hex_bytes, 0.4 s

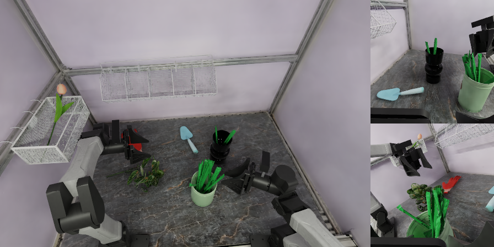R 147 667 292, -91 6 41, 40 41 82, 53. L -173 636 413, 95 18 26, 27 -2 -96, 74. Camera 858, -1 75 66, 100 2 0

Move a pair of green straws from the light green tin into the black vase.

7DD8209017ED80781C44E800800800800800800011
